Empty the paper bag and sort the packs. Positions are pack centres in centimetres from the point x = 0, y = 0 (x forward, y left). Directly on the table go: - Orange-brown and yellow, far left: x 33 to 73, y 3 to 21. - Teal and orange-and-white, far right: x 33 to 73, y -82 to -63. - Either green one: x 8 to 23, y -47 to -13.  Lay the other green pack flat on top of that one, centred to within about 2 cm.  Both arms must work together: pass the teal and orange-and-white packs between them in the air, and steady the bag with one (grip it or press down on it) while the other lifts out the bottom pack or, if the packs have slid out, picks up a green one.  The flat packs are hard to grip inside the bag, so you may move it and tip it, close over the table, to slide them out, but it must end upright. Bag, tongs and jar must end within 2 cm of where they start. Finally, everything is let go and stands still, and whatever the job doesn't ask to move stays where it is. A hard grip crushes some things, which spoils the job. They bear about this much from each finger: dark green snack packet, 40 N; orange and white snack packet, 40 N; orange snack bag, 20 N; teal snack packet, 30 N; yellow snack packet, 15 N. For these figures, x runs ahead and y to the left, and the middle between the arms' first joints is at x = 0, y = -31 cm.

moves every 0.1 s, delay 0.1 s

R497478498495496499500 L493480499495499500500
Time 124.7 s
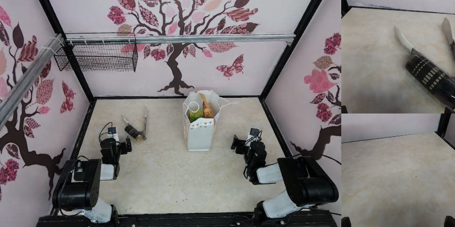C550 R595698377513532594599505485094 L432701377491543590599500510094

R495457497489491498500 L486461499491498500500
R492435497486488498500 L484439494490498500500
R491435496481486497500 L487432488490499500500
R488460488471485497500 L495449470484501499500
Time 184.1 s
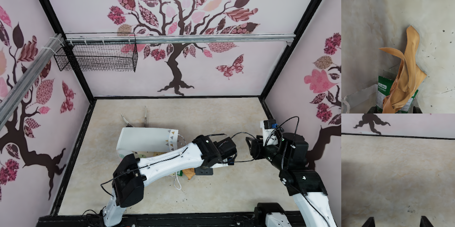C550 R583657349480548585598507520045 L533683334503594533500533406035

hold
L500498499
L500491499495505496523
L501484500491509493523
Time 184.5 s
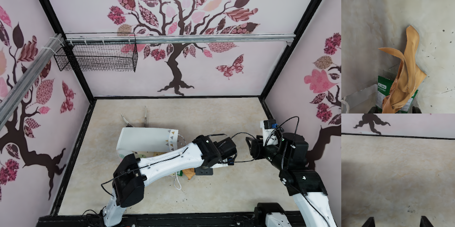C550 R583657349480548585598507520045 L533683333503594533499533406040

L501479502487512490526
L502473505486514488515
L504472505486516486518
L506474503485517486511
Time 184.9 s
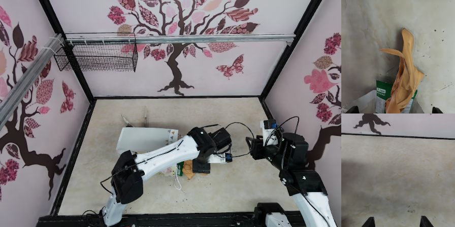C550 R583657349480548585598507520045 L532681336510597521492522403074

L506480503484518486514
L507485504485517487509
L506494502487514491500
L506501499489512493500
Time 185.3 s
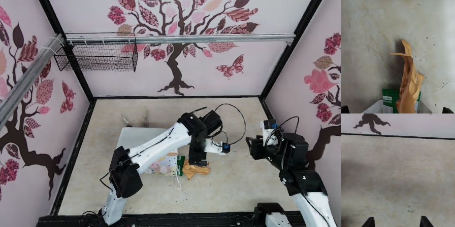C550 R583657349480548585598507520045 L533674340525597506481511402090

L506502498490510494500
L505499501491509493500
L505497505491508492500
L504498505491507492500
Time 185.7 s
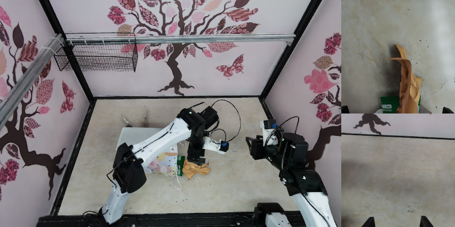C550 R583657349480548585598507520045 L534676341528596496473503404090

L504498501493506494500
L504498497495504495500
L504496496496503496500
L504496496497502496500
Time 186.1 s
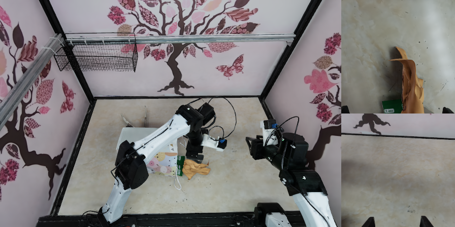C550 R583657349480548585598507520045 L534676342531595490470500405090

L503496497498502497500
L503496498498501497500
L502497499498501497500
L502497500
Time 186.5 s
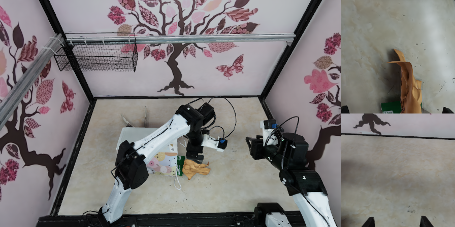C550 R583657349480548585598507520045 L535676342532594488468499405090

hold
hold
hold
hold
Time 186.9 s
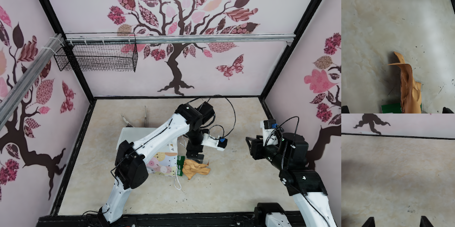C550 R583657349480548585598507520045 L535675342534593487468499405090

hold
L506514497501499504500
L512526494502498506500
L513538495503498508500
L511545497504498510500
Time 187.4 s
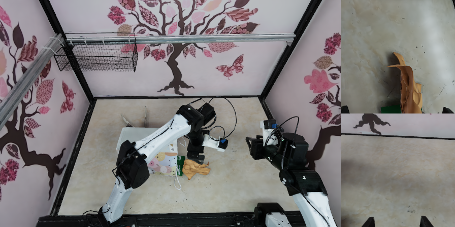C550 R583657349480548585598507520045 L536678341532594487468498405090

L505535501504498508500
L499531506505497508500
L495527507506497507500
L494526506506497507500
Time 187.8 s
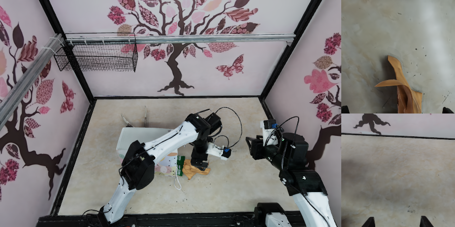C550 R583657349480548585598507520045 L539688339525596487467496406090

L491523505505497507500
L490517506504498506500
L489514506504498505500
L491512504504499505500
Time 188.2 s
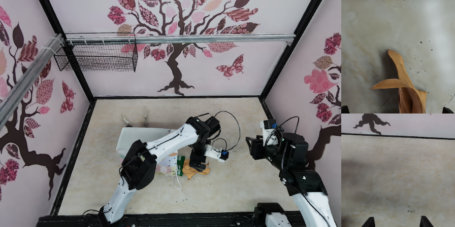C550 R583657349480548585598507520045 L537693340521597489468496405090

L489510505503499504500
L489505506504499503500
L487504506503499502500
L486501506504499502500
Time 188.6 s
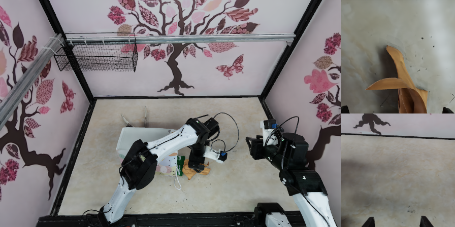C550 R583657349480548585598507520045 L535696340519598489468496405090

L489497506504499501500
L492494505505500500500
L495492504505500500500
L495492503505500500500
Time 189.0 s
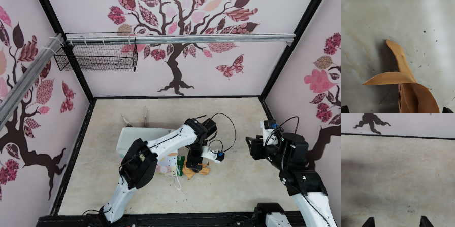C550 R583657349480548585598507520045 L533698341518598488469494405090

L495491502505500500500
L495491502505500500500
L496491502504500500500
L498493502
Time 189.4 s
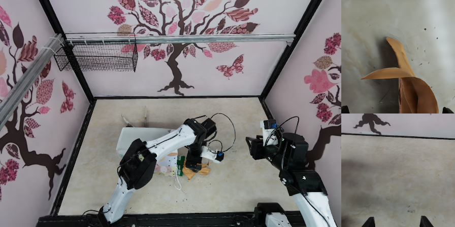C550 R583657349480548585598507520045 L532697342517598491469496405090

L499498501
hold
hold
hold
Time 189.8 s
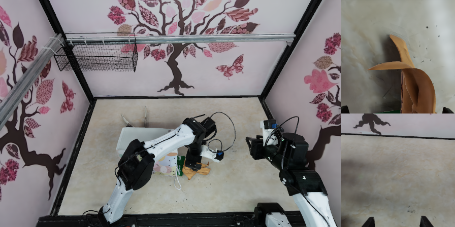C550 R583657349480548585598507520045 L532696342518598493469499405090

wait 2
L500501499499500500495
L500501499499500500495
L500501499499500500494
L500501499500500500494
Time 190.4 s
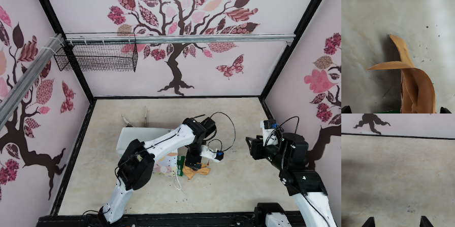C550 R583657349480548585598507520045 L532696342517598493469499405085

L500501499500500500494
L500500499500500500494
L500500499500500500494
L500500500500500500494
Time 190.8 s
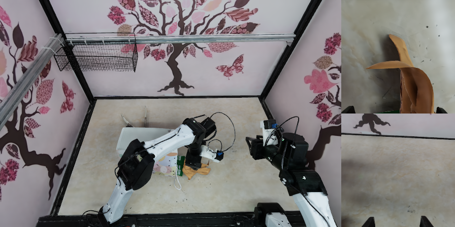C550 R583657349480548585598507520045 L532696342517598493469499405078

L501500500
L501499499
L501499499
L500499500500499500507
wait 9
L502492500499500499500
L504484499
L506471498499500496500
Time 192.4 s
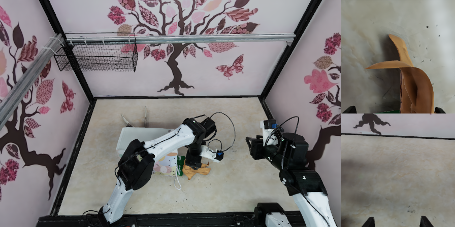C550 R583657349480548585598507520045 L532696342517598493469498405076

L508463498498500494500
L507459496496500491500
L506455494495501489500
L503467495495501491500
